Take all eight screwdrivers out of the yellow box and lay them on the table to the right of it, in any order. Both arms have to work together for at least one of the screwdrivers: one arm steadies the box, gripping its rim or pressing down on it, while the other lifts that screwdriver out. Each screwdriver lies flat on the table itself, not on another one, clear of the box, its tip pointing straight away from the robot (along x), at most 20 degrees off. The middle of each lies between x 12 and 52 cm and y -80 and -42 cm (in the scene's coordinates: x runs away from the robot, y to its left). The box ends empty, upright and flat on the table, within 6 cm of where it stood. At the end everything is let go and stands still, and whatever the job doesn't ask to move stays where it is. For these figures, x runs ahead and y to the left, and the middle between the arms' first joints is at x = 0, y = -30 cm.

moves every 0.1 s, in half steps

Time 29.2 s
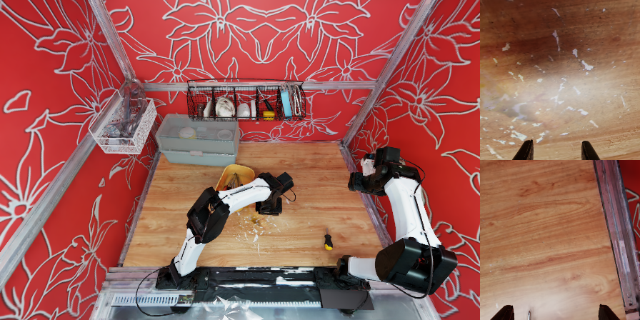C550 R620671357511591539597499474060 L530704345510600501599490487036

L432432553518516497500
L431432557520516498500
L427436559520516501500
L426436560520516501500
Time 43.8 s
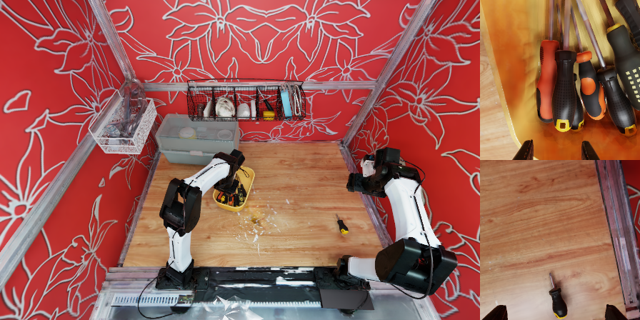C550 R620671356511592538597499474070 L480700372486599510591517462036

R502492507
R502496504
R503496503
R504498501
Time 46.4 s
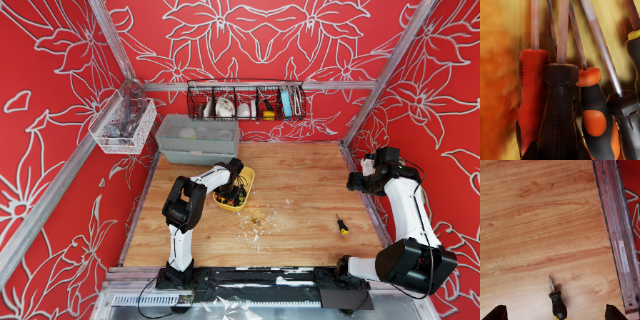C550 R620671357512591539597499474070 L479714372487599510592516463026

L500434506
L501406508
L502374510
L499350507505498497490
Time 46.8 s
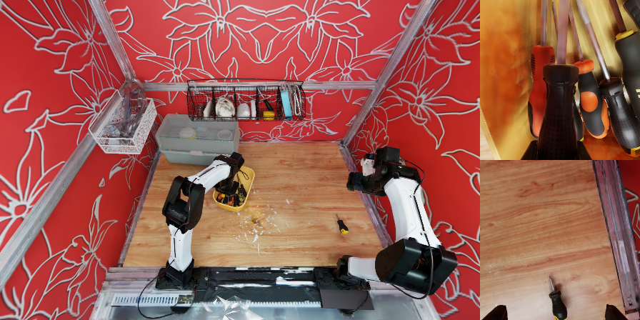C550 R620671357512591539597499474070 L480704373487599508592515463026

L497376503505498497490
L494416495
L489458485
L491476489
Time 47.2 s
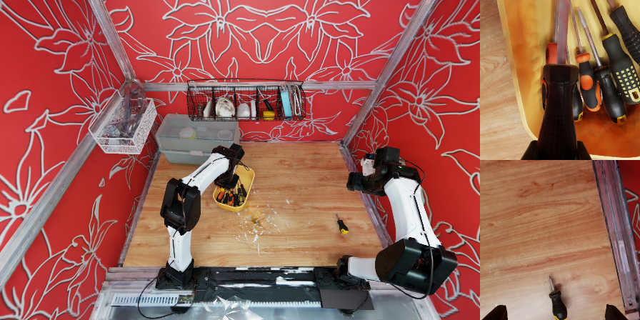C550 R620671357512591539597499474070 L480694373487599509592515463026

L496476499
L499474504507500498490
L499476507508500496490
L499478507508500496490
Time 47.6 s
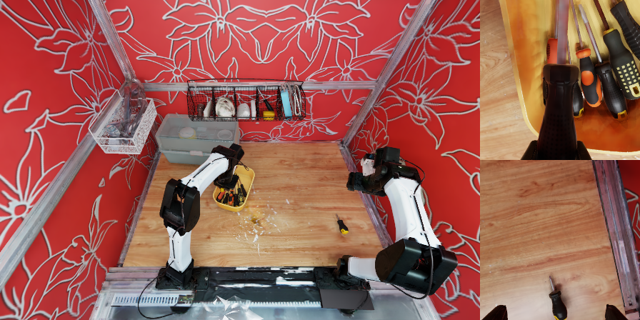C550 R620671357512591539597499474070 L480692372487599508592515463026

L501482508507500498490
L502490507
L500498506
L500502503
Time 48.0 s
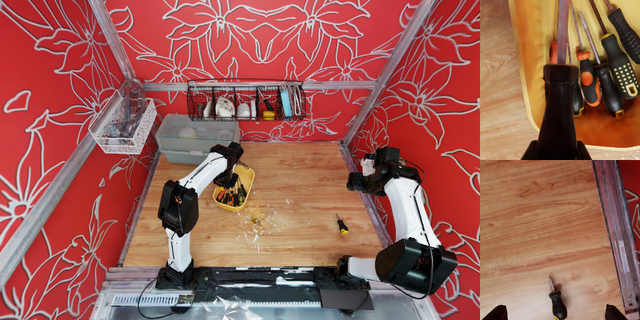C550 R620671357512591539597499474070 L480690373488599511592515464026

hold
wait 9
L531502494498496493490
L560502490499492489490
L574502489497490485490
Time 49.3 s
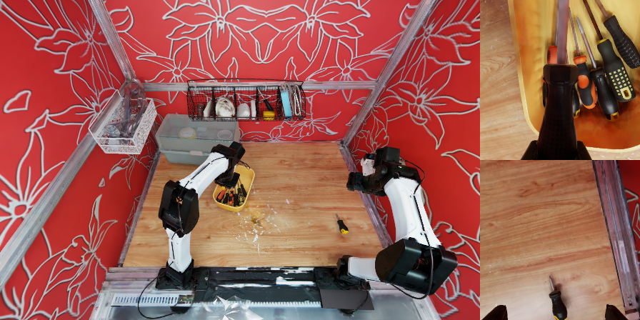C550 R620671357512591539597499474070 L483689373490599513593514466026

L592508483494488482490
L593516479491486482490
L592518478490484481490
L596518476490484481490
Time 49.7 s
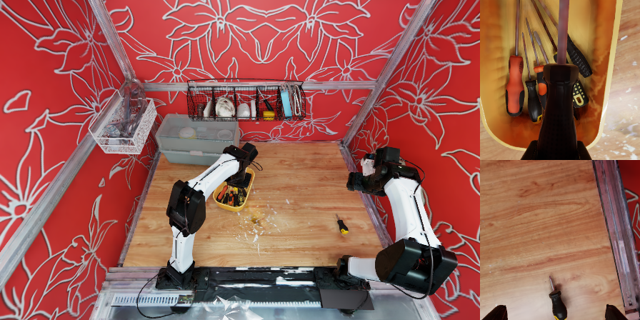C550 R620671357512591539597499474070 L497689371497599513595507469026

L596514479491482479490
L595514480491482479490
L598514480491482479490
L599514481492482478490
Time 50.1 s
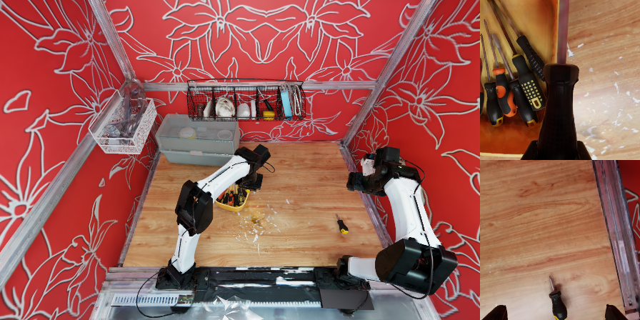C550 R620671357512591539597499474070 L509689369504599513597499474026

L601516483492482478490
L601516483492484478490
L602516484492484478490
L599514484491484479490
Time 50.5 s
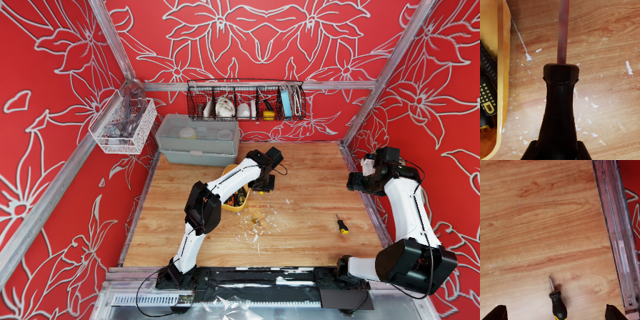C550 R620671357512591539597499474070 L524689366513598513597490480026

L601514483491484479490
L601514483491484479490
L599516481491484479490
L599518481491484479490
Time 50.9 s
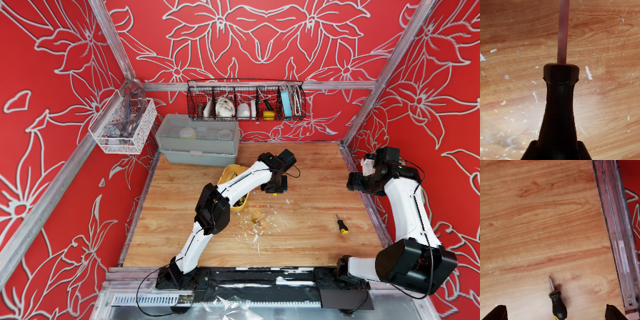C550 R620671357512591539597499474070 L540689364522597514597480487026

L601518483491484479490
L601518483493484481490
L601522483494486479490
L601528483491486479490
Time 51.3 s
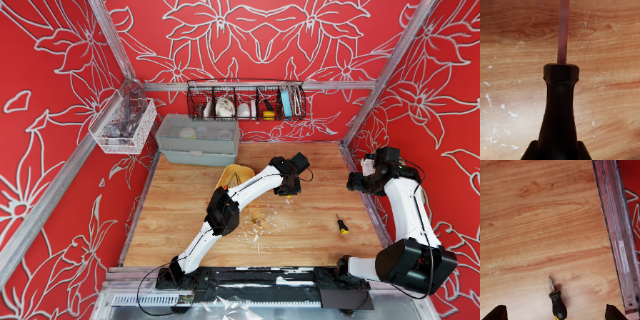C550 R620671357512591539597499474070 L555690362530594515595471493026

L597530484491486479490
L596542489492486478490
L590556489493486481490
L589560491493486481490
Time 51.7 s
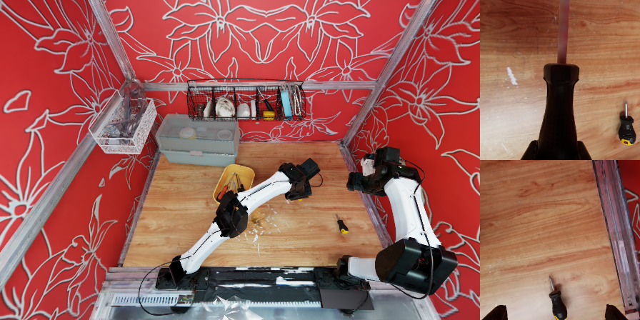C550 R620671357512591539597499474070 L567695360537591516593463499026

L583574497494486479490
L574584499495488478490
L564588502495488478490
L561592505495490481490
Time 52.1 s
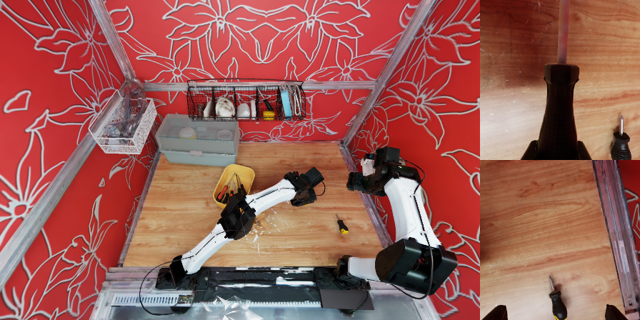C550 R620671357512591539597499474070 L575705360542589518590456506026

L565592507497494482490
L550584503496498486490
L532576496496500492490
L521554494495500493490
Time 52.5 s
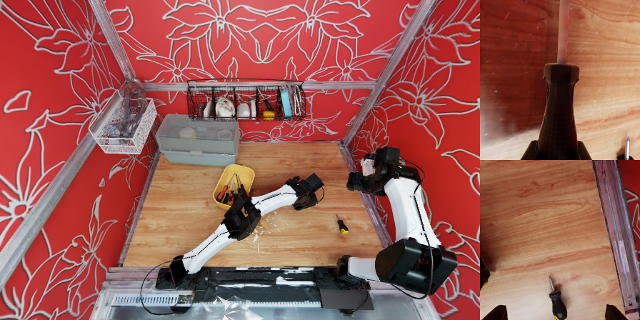C550 R620671357512591539597499474070 L580715361546587519587452508026

L516540493497502495490
L515536492497502495490
L511542491
L507542488496502499517
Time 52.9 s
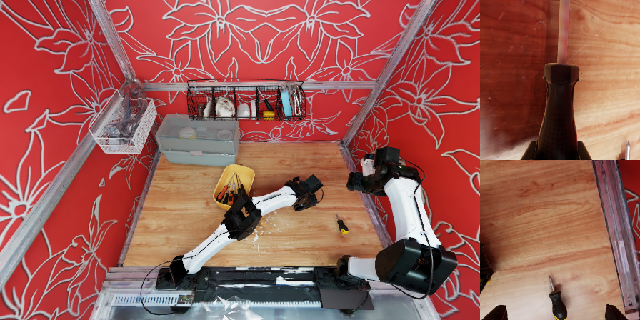C550 R620671357512591539597499474070 L581717362547586520586450508026

L509532489496502499517
L507532488496502499515
L506532487494502500500
L504534485493502502500
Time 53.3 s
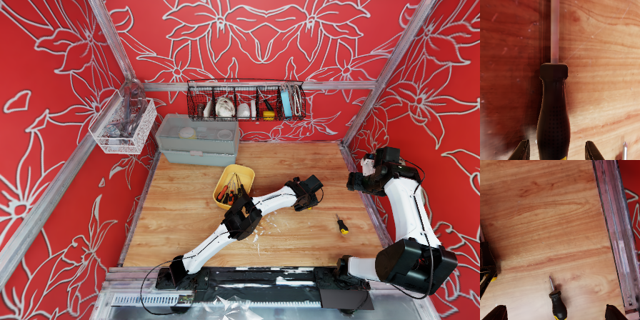C550 R620671357512591539597499474070 L582717362549585521585449508042

L502532486493504502500
L493508489495502503500
L488478493
L477448494
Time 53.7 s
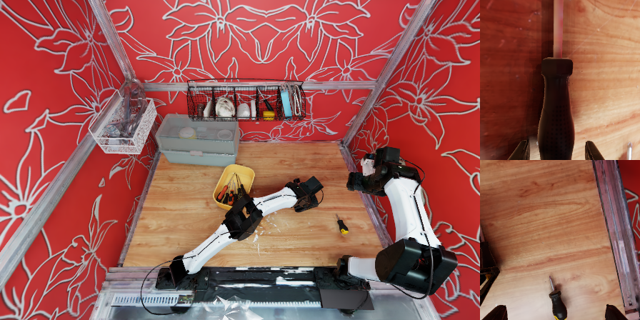C550 R620671357512591539597499474070 L583718361549585520586449508042

L464422493
L441404495498500506500
L431388502499500507500
L421388517500500506500
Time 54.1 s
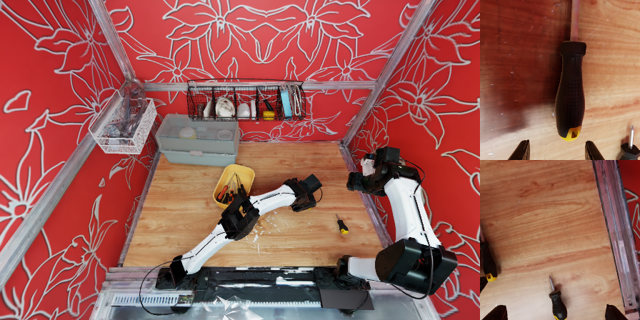C550 R620671357512591539597499474070 L577712358545588516588453510042

L409400528501500508500
L396426530500500513478
L394444526499502517478
L396454525499504517488
